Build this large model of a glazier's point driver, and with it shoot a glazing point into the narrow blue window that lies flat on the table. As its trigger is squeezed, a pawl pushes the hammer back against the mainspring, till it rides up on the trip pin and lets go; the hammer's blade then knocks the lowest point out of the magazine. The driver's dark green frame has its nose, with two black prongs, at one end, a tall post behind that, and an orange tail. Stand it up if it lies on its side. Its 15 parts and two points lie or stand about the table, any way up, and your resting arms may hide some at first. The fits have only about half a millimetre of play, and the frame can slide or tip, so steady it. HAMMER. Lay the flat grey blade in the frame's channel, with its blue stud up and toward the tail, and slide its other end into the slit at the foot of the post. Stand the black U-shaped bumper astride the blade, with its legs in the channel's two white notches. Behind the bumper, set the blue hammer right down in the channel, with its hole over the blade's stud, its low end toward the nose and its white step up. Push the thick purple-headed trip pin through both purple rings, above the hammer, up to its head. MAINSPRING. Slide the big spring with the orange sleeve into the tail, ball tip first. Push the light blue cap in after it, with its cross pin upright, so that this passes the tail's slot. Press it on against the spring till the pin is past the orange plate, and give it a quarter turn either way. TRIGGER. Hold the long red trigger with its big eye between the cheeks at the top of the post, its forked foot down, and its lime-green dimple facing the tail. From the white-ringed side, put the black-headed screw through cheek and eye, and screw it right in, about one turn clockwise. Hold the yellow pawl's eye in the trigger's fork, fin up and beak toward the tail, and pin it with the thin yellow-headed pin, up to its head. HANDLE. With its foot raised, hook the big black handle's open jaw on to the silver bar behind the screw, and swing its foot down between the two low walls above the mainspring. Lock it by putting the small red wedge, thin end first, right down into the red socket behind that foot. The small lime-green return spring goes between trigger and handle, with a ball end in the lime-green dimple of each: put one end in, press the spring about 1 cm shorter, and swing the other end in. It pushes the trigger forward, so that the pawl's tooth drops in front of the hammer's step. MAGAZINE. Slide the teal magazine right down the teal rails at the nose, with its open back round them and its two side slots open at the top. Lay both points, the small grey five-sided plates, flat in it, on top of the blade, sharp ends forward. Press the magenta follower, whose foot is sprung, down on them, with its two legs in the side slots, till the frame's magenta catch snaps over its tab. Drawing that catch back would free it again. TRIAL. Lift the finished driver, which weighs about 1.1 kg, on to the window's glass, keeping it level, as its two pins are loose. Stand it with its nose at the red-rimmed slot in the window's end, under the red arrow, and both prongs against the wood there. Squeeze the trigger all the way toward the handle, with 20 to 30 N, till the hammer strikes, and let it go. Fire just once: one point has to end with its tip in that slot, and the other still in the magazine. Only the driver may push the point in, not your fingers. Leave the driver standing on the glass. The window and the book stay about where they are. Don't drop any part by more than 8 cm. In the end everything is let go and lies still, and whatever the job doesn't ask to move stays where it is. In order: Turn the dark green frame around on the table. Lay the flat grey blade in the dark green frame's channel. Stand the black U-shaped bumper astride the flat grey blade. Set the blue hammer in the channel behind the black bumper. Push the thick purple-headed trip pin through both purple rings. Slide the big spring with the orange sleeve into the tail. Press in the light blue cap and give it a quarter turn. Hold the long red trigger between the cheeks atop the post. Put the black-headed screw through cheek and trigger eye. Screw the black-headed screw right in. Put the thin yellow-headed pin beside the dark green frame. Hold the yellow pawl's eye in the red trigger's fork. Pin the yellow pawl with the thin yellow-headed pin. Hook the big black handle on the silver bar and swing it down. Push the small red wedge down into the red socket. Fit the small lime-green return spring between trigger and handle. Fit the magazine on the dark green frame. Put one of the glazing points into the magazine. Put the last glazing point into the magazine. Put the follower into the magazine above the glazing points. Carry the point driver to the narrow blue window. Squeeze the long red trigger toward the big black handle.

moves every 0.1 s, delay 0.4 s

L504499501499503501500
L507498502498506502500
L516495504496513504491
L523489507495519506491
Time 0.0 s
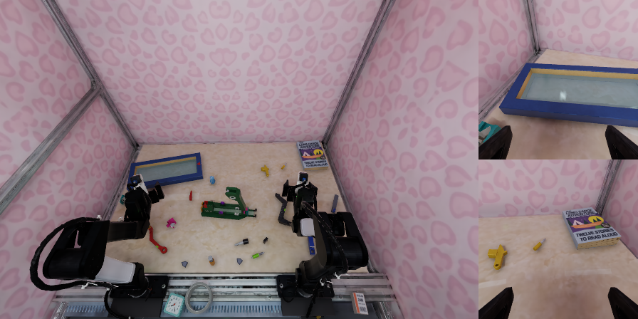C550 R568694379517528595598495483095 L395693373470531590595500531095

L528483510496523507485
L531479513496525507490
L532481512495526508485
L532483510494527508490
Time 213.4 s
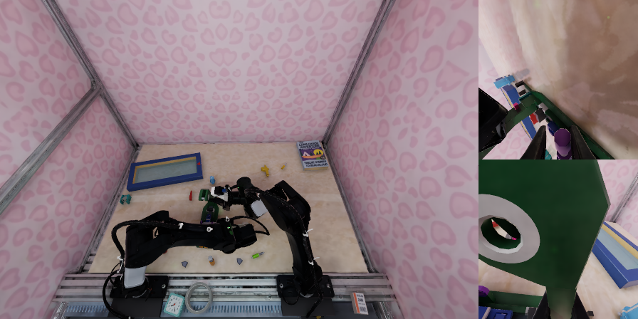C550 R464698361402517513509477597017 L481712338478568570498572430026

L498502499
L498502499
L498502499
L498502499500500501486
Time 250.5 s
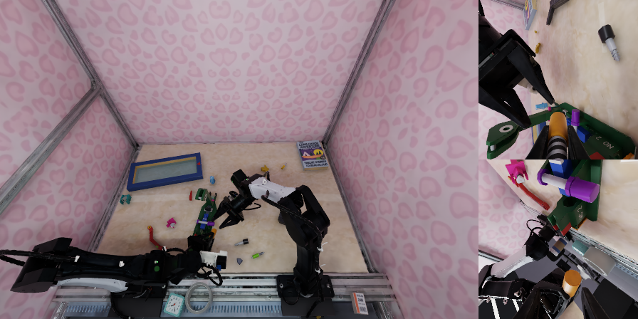C550 R478689326426545450566564460041 L475691316547545576496587451019

R502500497
hold
hold
hold
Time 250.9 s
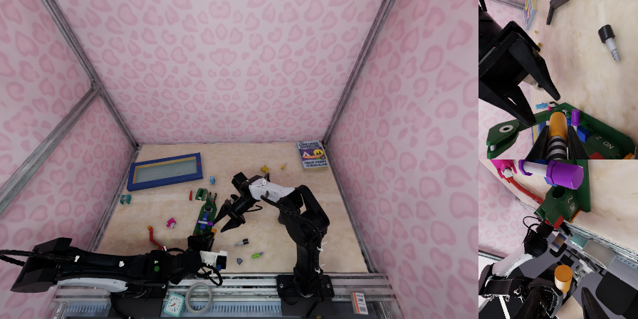C550 R479690323427543447567559456041 L475691316547545576496587451019

hold
hold
R499501501
R498502501
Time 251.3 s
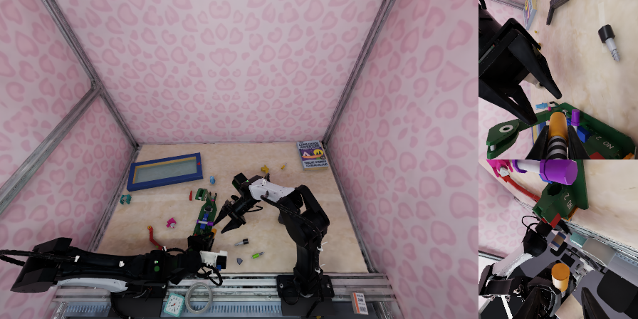C550 R480690323427543446568558455041 L475691316547546576496587451019

R496504500502500500500
R495506499
R493506499
R491505498
R492503499
R492503499
R492503499503501500500
R493502499
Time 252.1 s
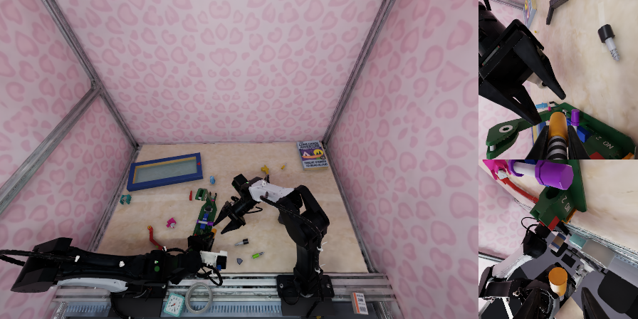C550 R479692322427543447568558454041 L475691316547546576496587451019

R493501500503500501500
R494498502504500501500
R495498503504500501500
R496498502504500501500
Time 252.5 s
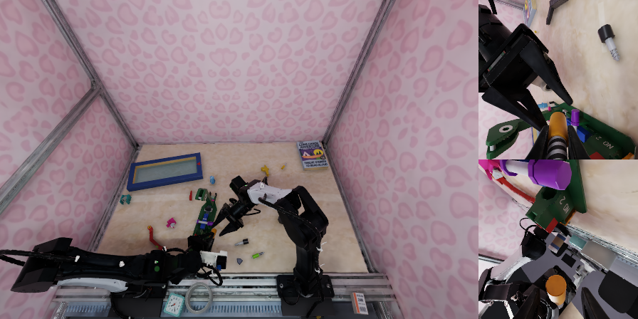C550 R477694320428543446568556453041 L475691316547546576496587451019

R497498502503500501500
R498498502503500500500
R498498502503500500500
R498498502503500500500
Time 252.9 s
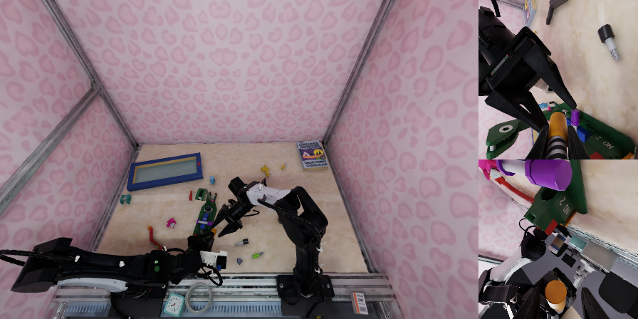C550 R477694320427543446568557454041 L475691316547546576496587451019

R498498502503500500500
R499498502
R500499502
R500498502
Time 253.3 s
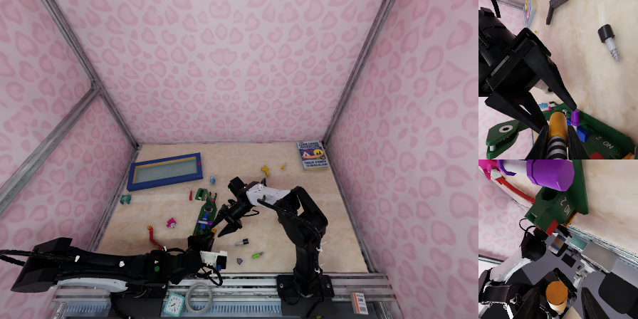C550 R476694320427543446568557454041 L475691316547546576496587451019

R500498502
R500498501
R500498501
hold
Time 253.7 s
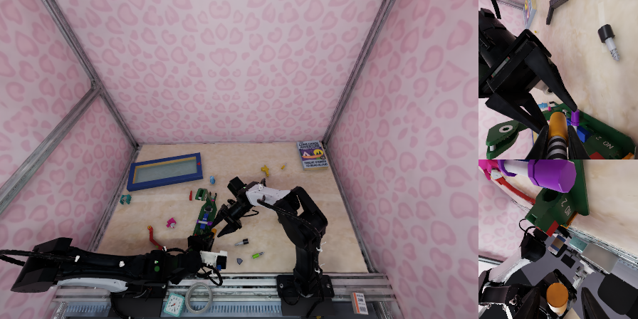C550 R476694320427544447568557454041 L475691316547546576496587451019

hold
hold
R499499501500500501460
R499499501500500501460
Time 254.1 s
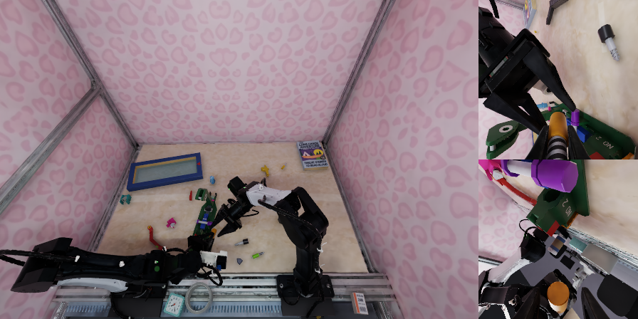C550 R476694320427544447568558455041 L475691316547546576496587451019

R500499500500500501480
R500500500500500500482
R500500500500500500482
R500500500500500500481
hold
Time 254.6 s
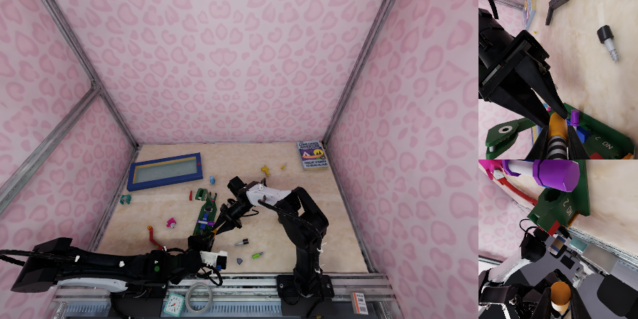C550 R476693320427544447568558455019 L475691316547546575495587450019

hold
hold
hold
L499499500500499500514
L499499500500499499514
L499499501500499500512
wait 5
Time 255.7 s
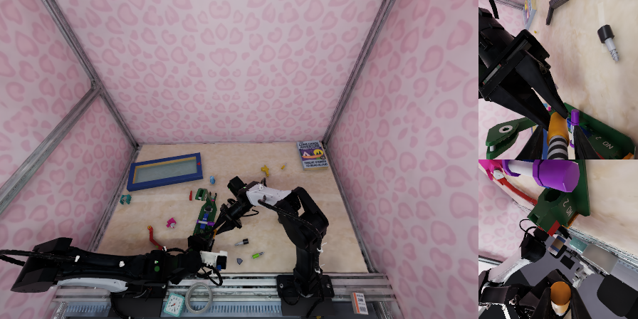C550 R476693320427544447568558455019 L475691316547545576496587451031

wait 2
L499499497
L499498494500501499500
L496495490
L493492487
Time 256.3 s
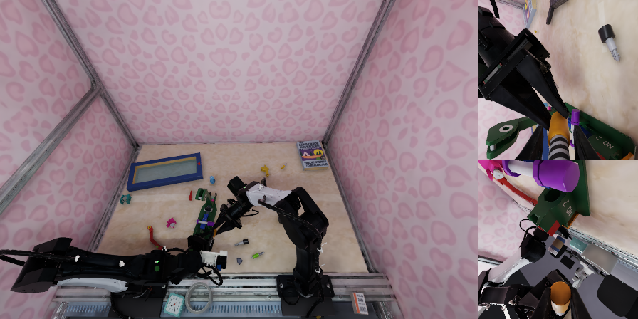C550 R476693320427544447568558455019 L475691316546546576496587450031

L490492486
L489492487
R503501494501501501490 L486493489498498502500
R506502489503501501490 L483494491496497502500
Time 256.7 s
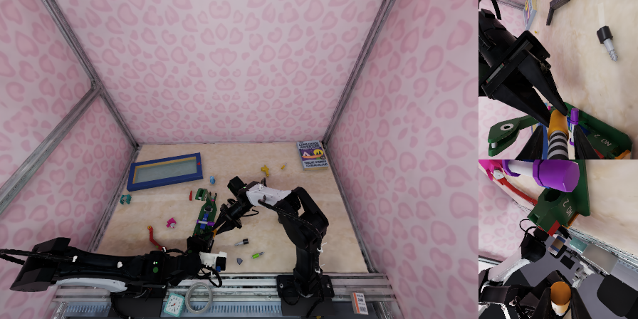C550 R476693320427544447568558455019 L474690314548545575496587450031

R508503483508499502490 L475493500490494502500
R507505482513497503490 L467493506484492502500
R502507486518493504490 L462501510479491502500
R499508491522490505490 L460512509475492502500
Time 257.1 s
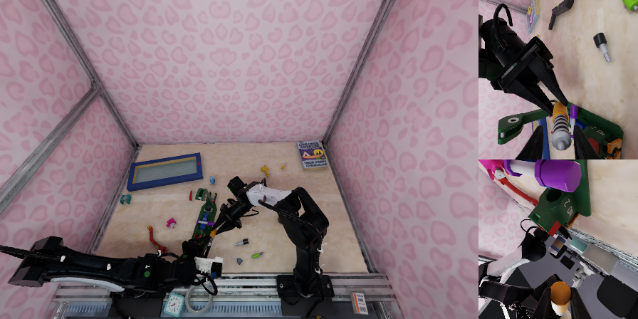C550 R477693320426544448567560456019 L472686310549546574498586449031

R497508494524488505490 L461525505472494504500
R498508494525487505490 L463530502470496504500
R498507494525487506490 L467528500470497502500
R498506495526486506490 L470526497470499500500
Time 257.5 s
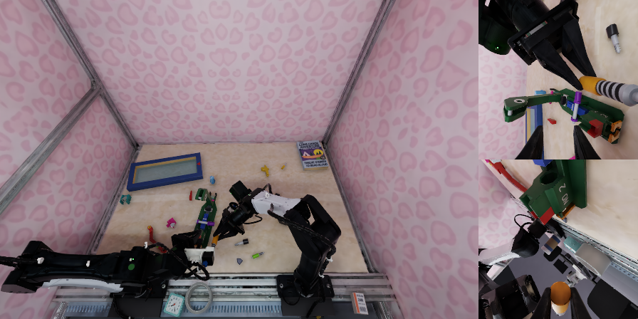C550 R478693315427548451566568468019 L462680314542554573510577437031

R498506495526486506490 L474526495469501499500
R499507495526485506490 L476524494469502498500
R499507495525485506490 L478523494469503497500
R498507495525485506490 L480522493470504496500
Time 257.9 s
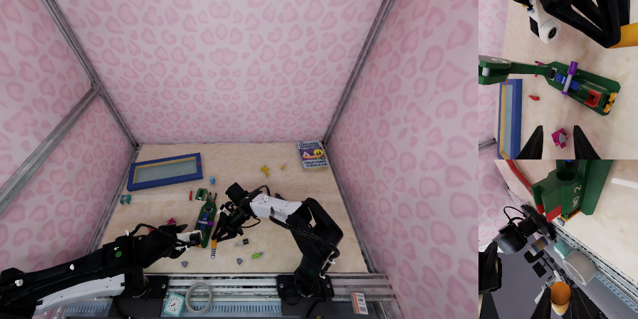C550 R477693313431555454565576493019 L448686320532572562521558422031

R498508495525485506490 L481526494472505494500
R498508495525485506490 L483529494474505492500
R500508497519489504490 L493522492482507492500
R500508498519488504490 L499518492486508492500
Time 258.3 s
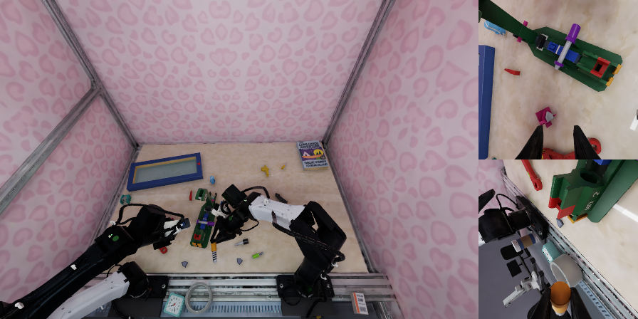C550 R476694311434562458559578520019 L435692323524587543534534412031

R499507497520487504490 L501515494489507492500
R498507496523485505490 L501512494492506493500
R497506495524484506490 L504507494495506494500
R498507496525484506490 L508501494498507495500
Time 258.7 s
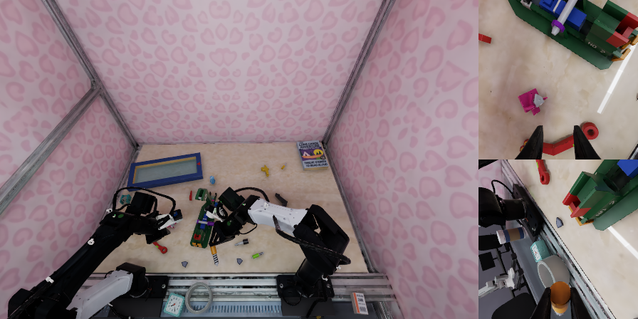C550 R475694309436566462551574543019 L428700324526594524538513408031

R498507497525484506490 L508500494499506495500
R498507497525484506490 L508500494498505495500
R497507498525484506490 L508500494498504495500
R496507498525484506490 L506500494498503496500
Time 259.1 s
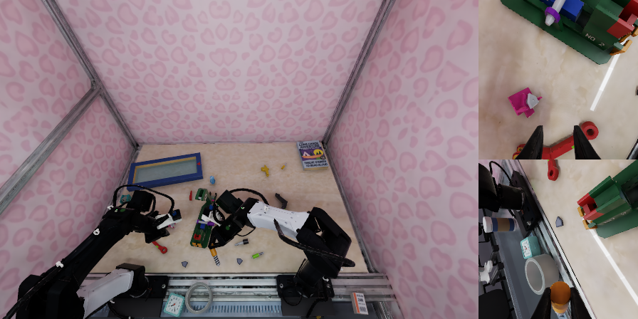C550 R474694307438570466539566564019 L426703324527595518538506408031

R496507498525484506490 L504501495498502497500
R496506498525484506490 L502502496
R496505499526484506490 L500502496
R495505499526484506490 L499502497
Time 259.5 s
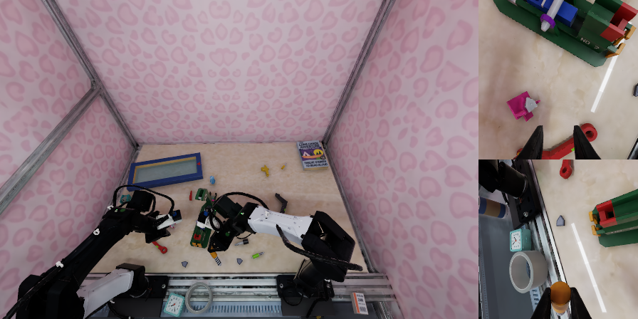C550 R474695305439574472524551582019 L428703323531594517535505407031

R495505500526484506490 L499502497
R495505500525484505490 L499502498
R495505500525484505490 L499502499
R494504500525484505490 L499502499
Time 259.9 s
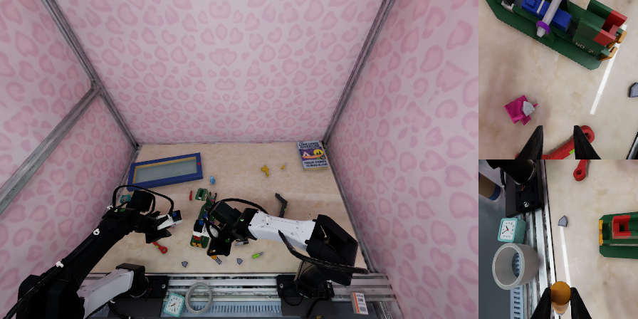C550 R473695302439576478506532594019 L428702323533593516534504406031

R494504500526484506490 L499502499
R494504501526484506490 L499502499
R494503501526484506490
R493502501526485506490
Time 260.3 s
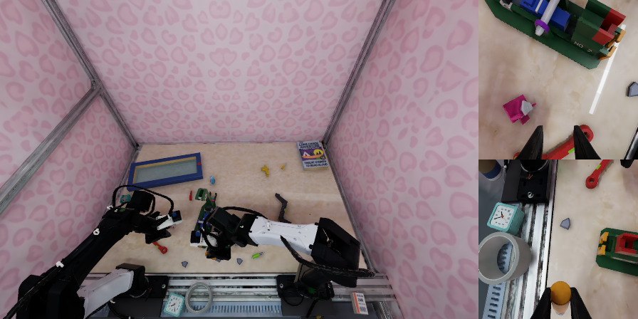C550 R472696300440578484488511599019 L428703322533593515534504406031

R493502501526485506490
R493502501526485505490
R492501501526485505490
R492501501526485505490
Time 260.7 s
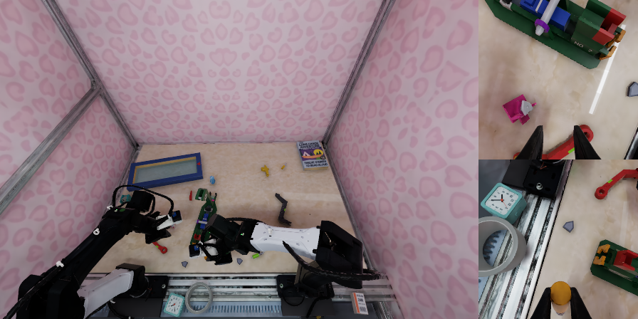C550 R471697298439578490471488595019 L428703322533593515534504406031

R492501501526486506490
R492501502526486506490
R492500502526486506490
R491498502526486505490
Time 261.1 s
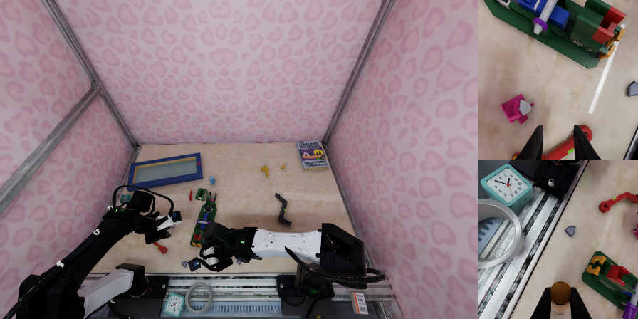C550 R470697296437578497455467583019 L428703322533593515534503406031

R491498502527486505490
R491497502527487506490
R491498502527487505490
R491498502527487505490
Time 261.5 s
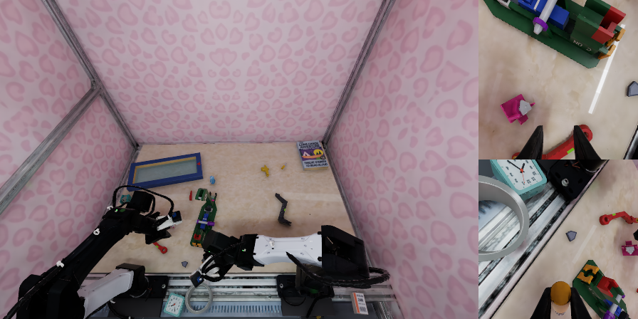C550 R469698294436577502445452568019 L428703322533593515534503406032

R490496502527487506490
R491497502527488505490
R491497501527488505490
R490496501527488505490
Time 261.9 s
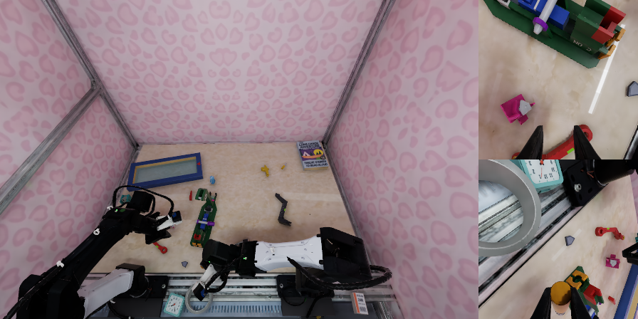C550 R468698292434574508436437544019 L428703322533593515534503406032

R491496502527489505490
R489501504525493503490
R487505505522496500490
R481515509516505495490
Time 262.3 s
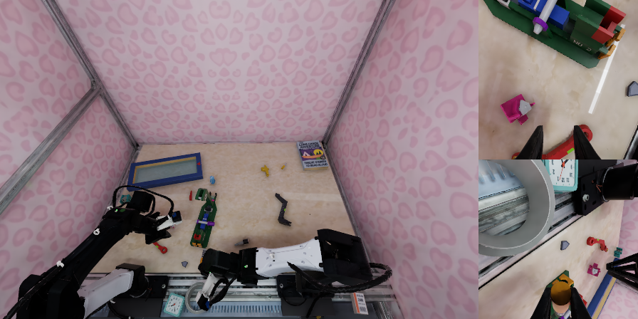C550 R466699290430570514432428514019 L428703322533593515534503406032

R477523513510512490490
R474522516506517490490
R478519516503518491490
R489516514502516493490
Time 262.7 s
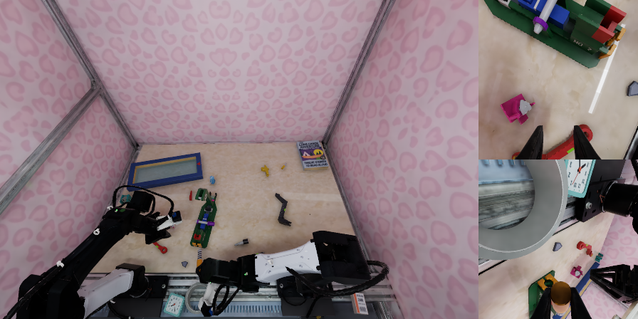C550 R465701288430568521429430493019 L428703322532593515534503406032

R494517512501514493490
R496518510501513493490
R495517509502512493490
R496516508502511494490
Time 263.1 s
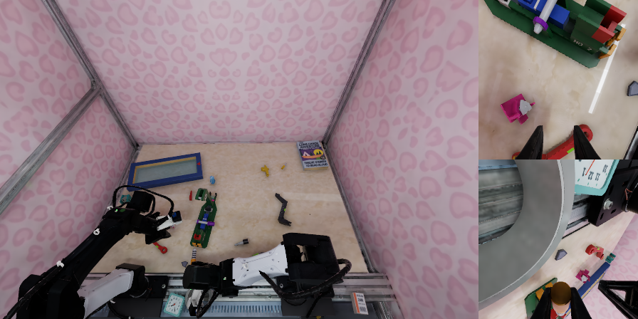C550 R456706291440574531422437500019 L428703322532593515534503406032

R497515508502510495490
R498514508502509495490
R498514508502509495490
R499515508503508494490
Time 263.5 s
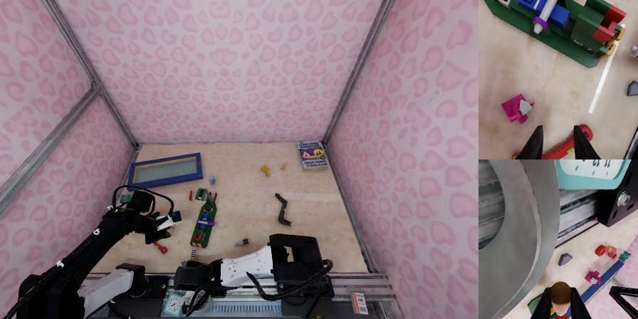C550 R454710292448578534418443507019 L428703322532593515534503406032

R500517508503508494490
R502515508503507495490
R504513507504506496490
R505511507504505496490
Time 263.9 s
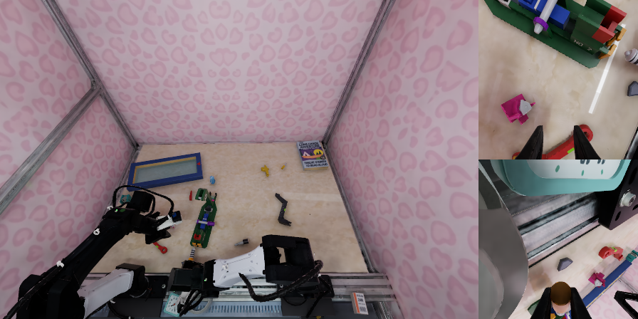C550 R452711293452580536417445512019 L428703322532593515534503406032

R505510507504504497490
R504511506504504497490
R504511506504503497490
R504510505503503497490
